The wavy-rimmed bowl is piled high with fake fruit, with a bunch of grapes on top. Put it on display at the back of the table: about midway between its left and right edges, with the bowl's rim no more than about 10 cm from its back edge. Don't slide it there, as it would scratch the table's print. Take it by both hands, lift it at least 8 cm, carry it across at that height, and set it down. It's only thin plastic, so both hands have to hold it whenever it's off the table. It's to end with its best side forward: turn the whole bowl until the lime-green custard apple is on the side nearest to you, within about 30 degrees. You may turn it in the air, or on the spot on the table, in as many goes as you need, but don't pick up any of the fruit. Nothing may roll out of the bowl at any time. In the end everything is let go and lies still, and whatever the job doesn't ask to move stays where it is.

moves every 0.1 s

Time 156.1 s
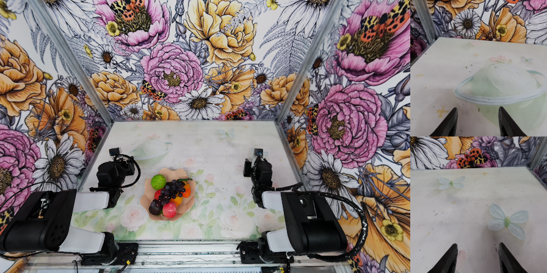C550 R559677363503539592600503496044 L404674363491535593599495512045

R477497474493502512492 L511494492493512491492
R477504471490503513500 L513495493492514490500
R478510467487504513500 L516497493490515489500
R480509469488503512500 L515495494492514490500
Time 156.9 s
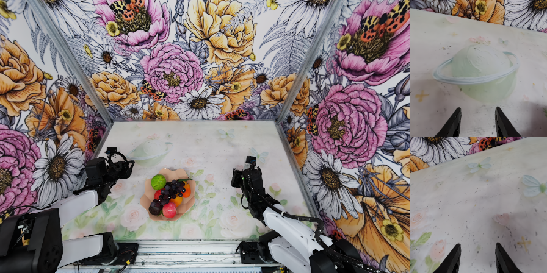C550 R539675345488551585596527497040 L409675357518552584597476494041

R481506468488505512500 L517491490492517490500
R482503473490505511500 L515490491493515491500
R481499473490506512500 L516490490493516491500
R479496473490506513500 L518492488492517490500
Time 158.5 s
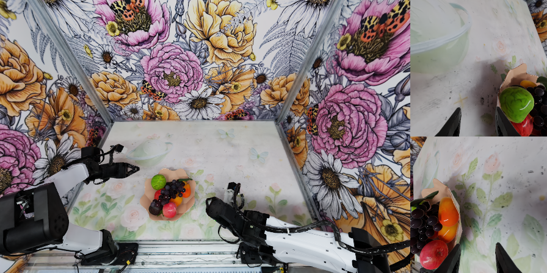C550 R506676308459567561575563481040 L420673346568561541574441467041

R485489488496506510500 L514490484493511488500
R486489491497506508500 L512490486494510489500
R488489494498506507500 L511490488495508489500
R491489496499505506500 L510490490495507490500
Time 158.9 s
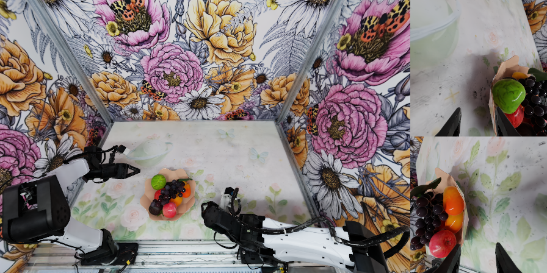C550 R501675303455568558570567476040 L422674344574560531568435465041

R493489498500505505500 L509489491496505491500
R493488499501504505500 L508489493496505491500
R492488499501504505500 L508489493497504491500
R492488499501504505500 L508489493496504491500
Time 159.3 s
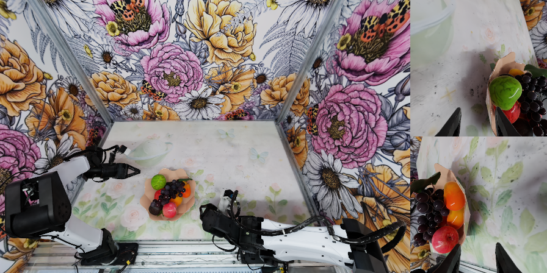C550 R500675301454568557568569473040 L423673343576559527565433464041

R491487499501503505500 L508489493496504491500
R493487502502503504500 L507489495497503491500
R495487504503503503500 L507489496498502492500
R496488505503503503500 L506489495498501492500
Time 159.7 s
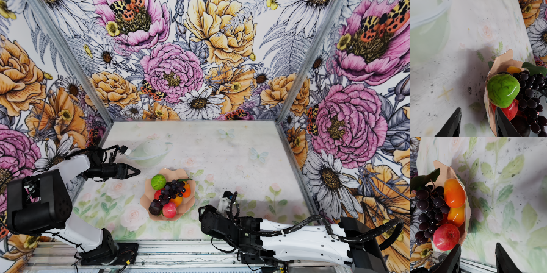C550 R499675300453568556566569471040 L423673342577559524563432464041

R496487505503503503500 L506489496498501493500
R496487505503502502500 L506489496498500493500
R496487505504502502500 L505491498499500494500
R497490504503502502500 L503494498499500495500
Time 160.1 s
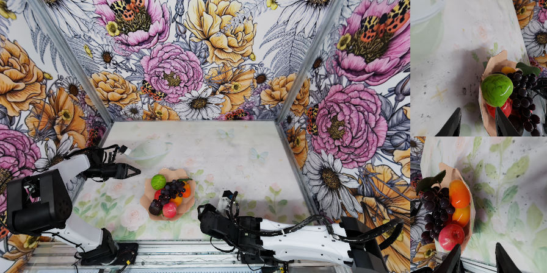C550 R498673300452566558565571472040 L424671341580555523560428464041

R499495503 L501496499
R500498502
hold
hold
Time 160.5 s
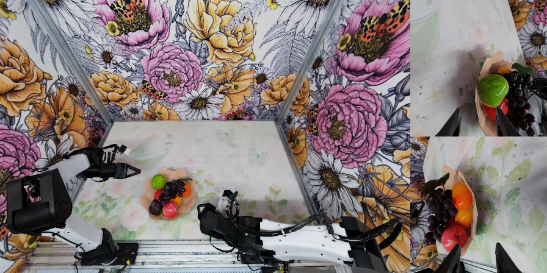C550 R497672301453565559564571472040 L425670341581553523558427464041

hold
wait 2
R495504503
R490507506
R486510509
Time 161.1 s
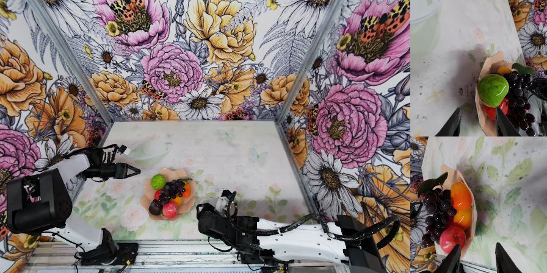C550 R496674302454566559565571471040 L424670341581553523558427464041

R483509510
R481507510
R480507509500498502500
R480507508500497503500
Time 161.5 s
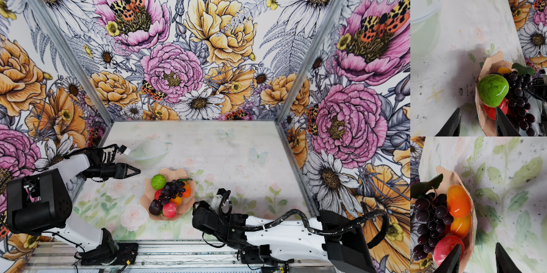C550 R492678305456566561565570471040 L424670341581553523558427464041

R481508508500497503500
R483509507499497503500
R484508506499496503500
R486506504499496502500
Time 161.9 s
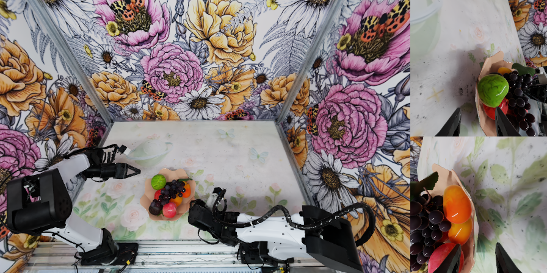C550 R489682308456566561565570470040 L424670341581553523558427464041

R487504503500496503500
R489504502499497502500
R490505502499497502500
R492504501499497501500
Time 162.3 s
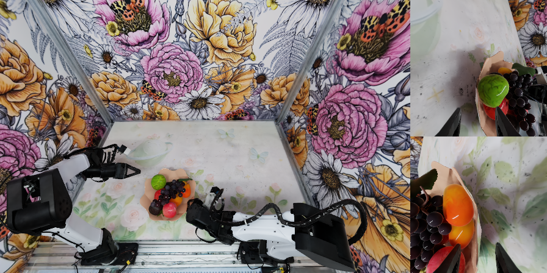C550 R486683309455565561564571471040 L424670341581553523558427464041

R492504501499497501500
R492504501499497501500
R493504501499497501500
R495503500499497501500
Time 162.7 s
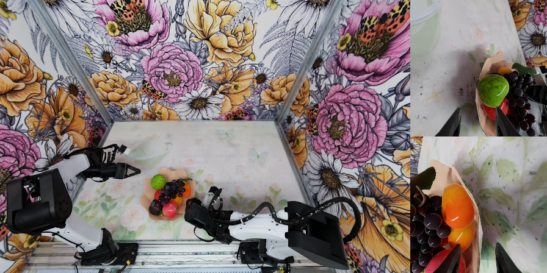C550 R485684310455565561564571471040 L424670341581553523558427464041

R496502499499497501500
R497501498499497500500
R498502498498497500500
R499503498498497500500
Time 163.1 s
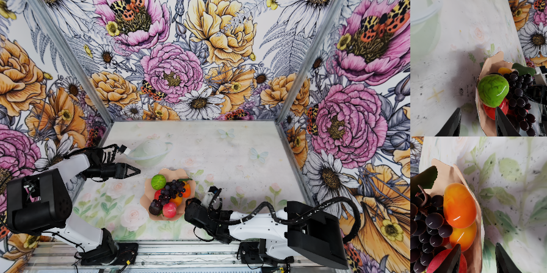C550 R484684310454565561564572471040 L424670341581553523558427464041

R499503498
R499502498
R500502498
R501502499
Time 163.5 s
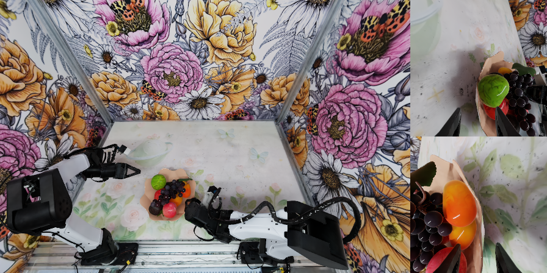C550 R484684310453565559564572472040 L424670341581553523558427464041

R501502500
R502501500
R502501500
R502502500500500499460
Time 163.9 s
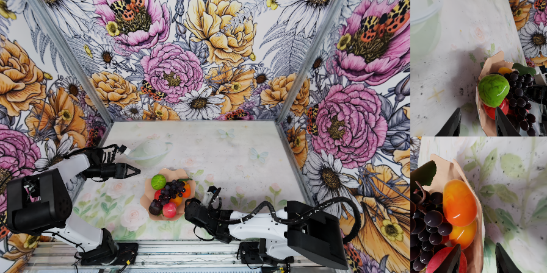C550 R484684310452565559564572472029 L424671341581554523558427464041

R502502500500500499460
R502502500500500499482
hold
R502501500
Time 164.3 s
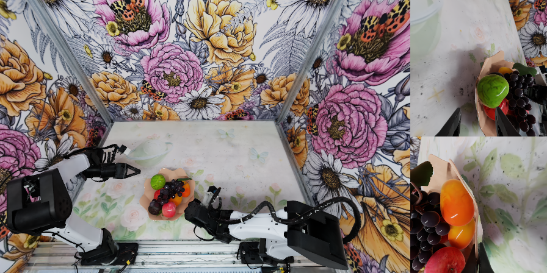C550 R484684310452566559564572472002 L424671341581554523558427464041

R502501500
R502503501500499499498
R503505502500498499498
R504505506500493499498
R505506508501490499498
R507505512500484499498
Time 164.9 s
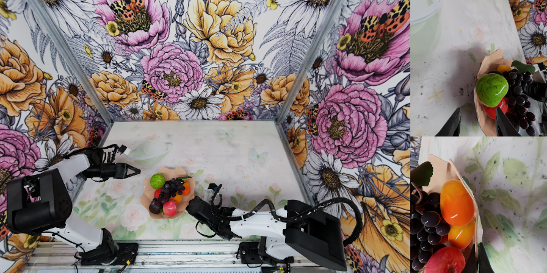C550 R484685313448565556564573475002 L424671341581554523558427464041

R507504512500480498498
R507503513500476497498
R504503510500473498498
R501504508500471498498
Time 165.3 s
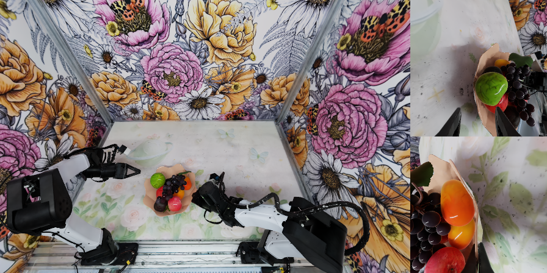C550 R488685321440565547567573487002 L424671341581554523558427464041

R498504507500470498498
R493503507500469498498
R492503507500468498498
R492503507499469498498
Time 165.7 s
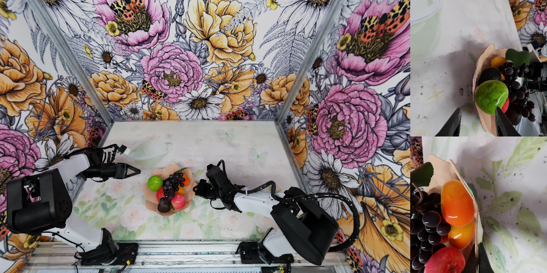C550 R487685327430564531568573503002 L424671341581554523558427464041

R493503506499469498498
R492503505499469498498
R493503504499469498498
R493503503499470498498
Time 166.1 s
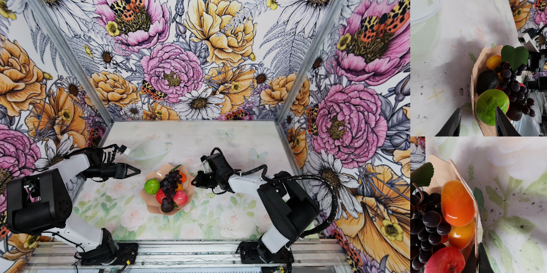C550 R485684334425564513565573521002 L424671341581554523558427464041

R493504502498470498498
R492504501498470498498
R493504500497470498498
R493504498497471498498
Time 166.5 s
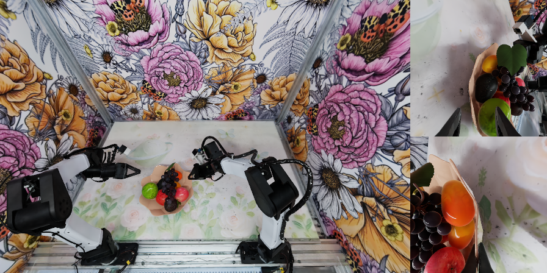C550 R480684340424564494558572538002 L424671341581554523558427464041

R495505496497472498498
R499505491496479498498
R501506489496481497498
R502506489495483497498
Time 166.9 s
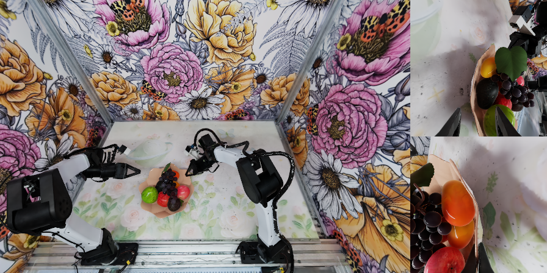C550 R478684344426564480549572550002 L424671341581554523558427464041

R499506491495484497498
R501506489495487497498
R502505489495488496498
R501505489495488496498
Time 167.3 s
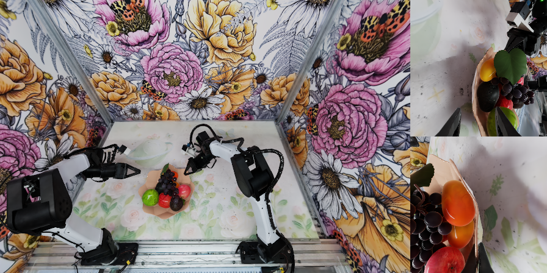C550 R476684345429564471543572555002 L424671341581554523558427464041

R499506491495488496498
R500504491496489497498
R502502491496491497498
R503502489497493497498
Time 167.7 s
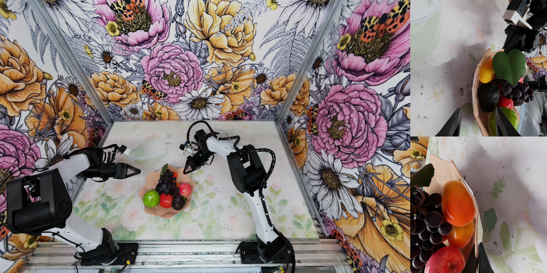C550 R475684346432564466539572558002 L424671341581554523558427464041

R503503488496495497498
R503503488496496497498
R503503489496497497498
R502504490496497497498
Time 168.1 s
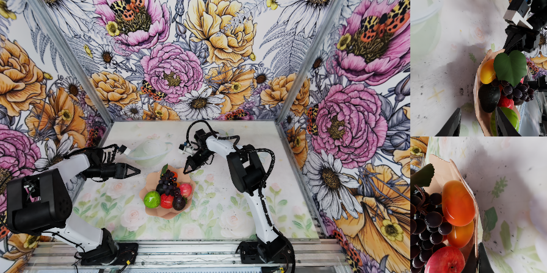C550 R476684346432565465538572559002 L424671341581554523558427464041

R502504491496498497498
R501503492496498498498
R501502493497499499498
R500501495
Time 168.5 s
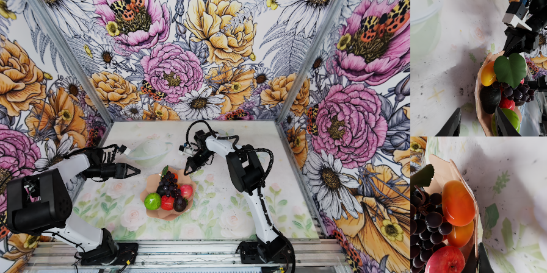C550 R476684345434565462537572558002 L424671341581554523558427464041

R500501496
R500501497
R500501497
R500501498
R500501498
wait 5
R500500500500500499538
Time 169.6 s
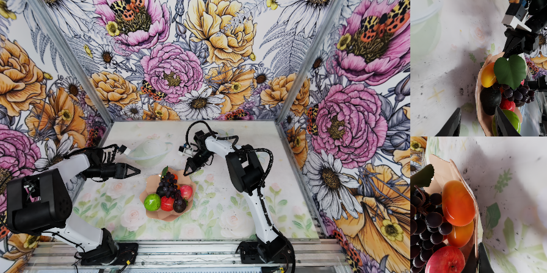C550 R476685344434565461538573557008 L424671341581554523558427464041

R500500500500500499538
R500499501500500500525
R500497504
R501497506
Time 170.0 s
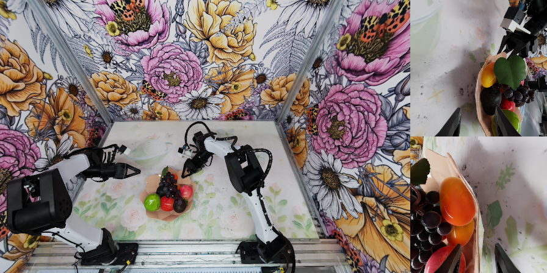C550 R476685342436566460539572557039 L424671341581554523558427464041

R500497505
R500496504
R500495505
R502492507
R503488508
R505485509
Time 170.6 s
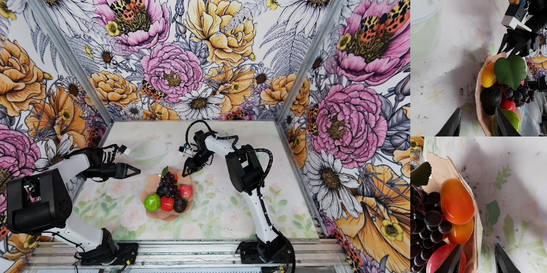C550 R477684344436566461539573557039 L424671341581554523558427464041

R506482509
R508482510
R510482510
R512481510
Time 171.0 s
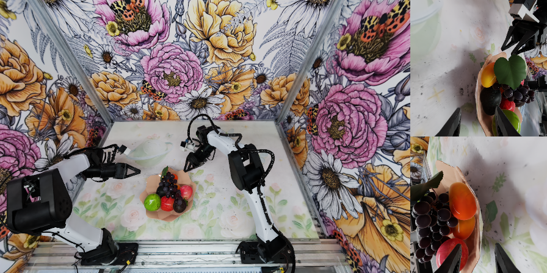C550 R479679348435565462539572557039 L424671341581554523558427464041

R513481510
R516480494507496498500
R519479478514493495500
R522478464520491492500
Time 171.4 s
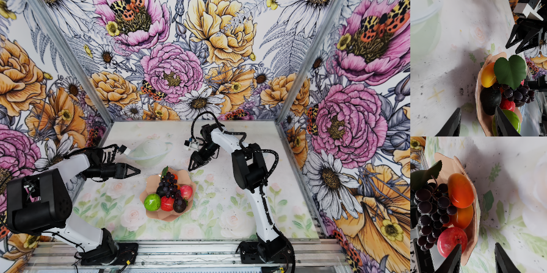C550 R486677346439569461541570558039 L424671341581554523558427464041

R518466466529489493500
R512464470534489494500
R510470472534489493500
R510479473532490491500
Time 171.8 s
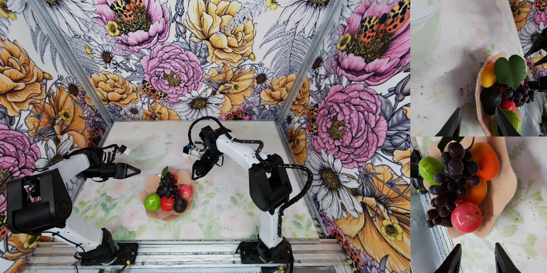C550 R491668332448581473538550578039 L424671341581554523558427464041

R509483474531491491500
R507485475531492491500
R505484475531492491500
R501484476531493491500
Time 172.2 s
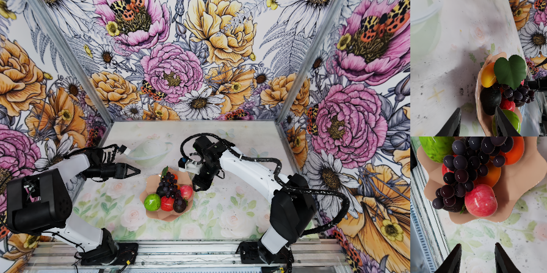C550 R493664319460591489530524592039 L424671341581554523558427464041

R499486477531494491500
R497489478531495492500
R496490480531496492500
R493491483531497493500
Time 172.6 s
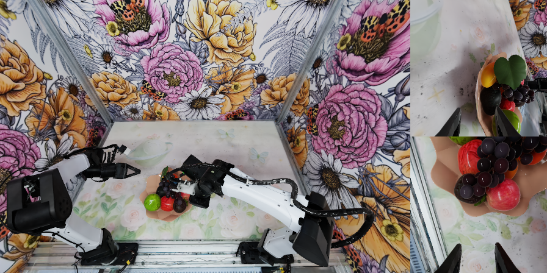C550 R492663307470595508518497598039 L424671341581554523558427464041

R490492484531498494500
R486495486531499494500
R483496487531499495500
R480498489532499496500
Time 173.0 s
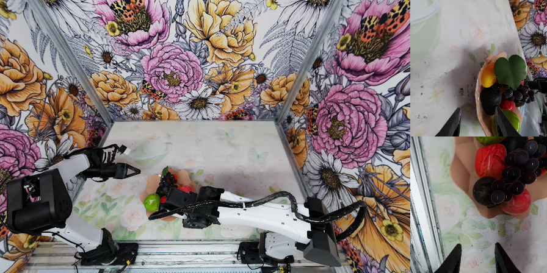C550 R488663296477593529504471596039 L424671341581554523558427464041

R477503491531499495500
R473509493531498495500
R471509495530498496500
R475499502524500501500
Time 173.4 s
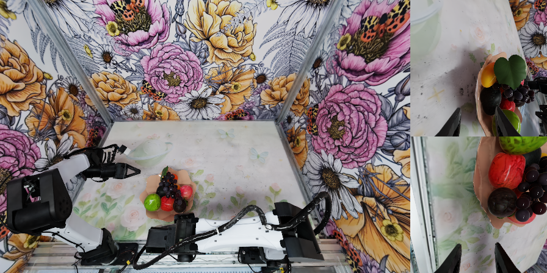C550 R483671289487586549489450586039 L424671341581554523558427464041

R473494504521500504500
R472491505519500506500
R471493504518499505500
R475496501516498504500
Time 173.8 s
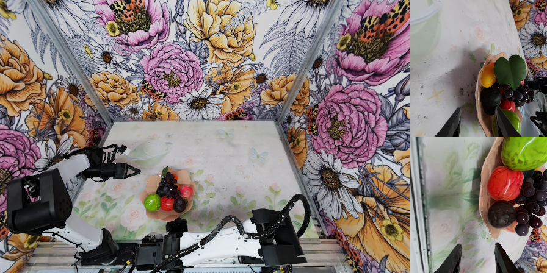C550 R477674288488579560484439578039 L424671341581554523558427464041

R480494502514499505500
R481491504512500506500
R482490504511500507500
R482491504510500506500
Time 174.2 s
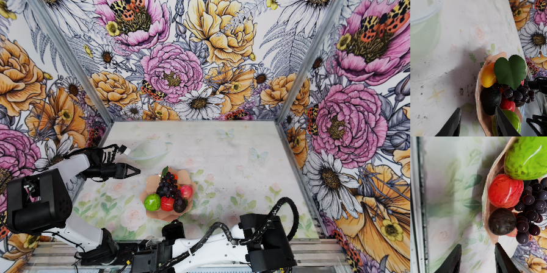C550 R475676288488575565481434573039 L424671341581554523558427464041

R483492503510500506500
R483492503510500506500
R483492502509499506500
R485490503508500506500
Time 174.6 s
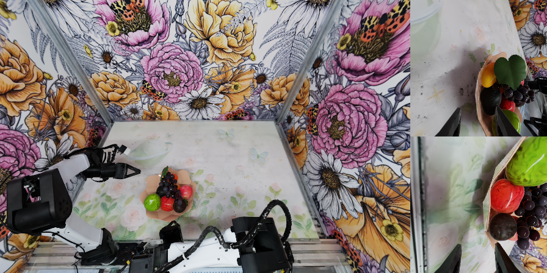C550 R473678287488573567479432570039 L424671341581554523558427464041

R487488503507500507500
R489486504507500507500
R490487504506500506500
R491487503506500506500
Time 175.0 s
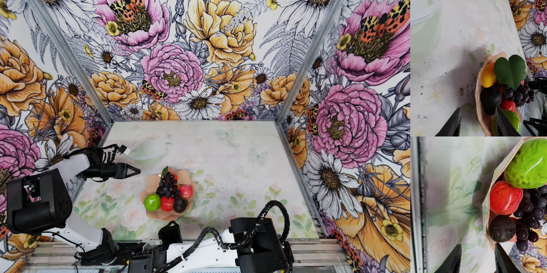C550 R472678287487572568480431569039 L424671341581554523558427464041

R491487503506500506500
R492488503505500506500
R494491502503501505500
R497494502502501503500
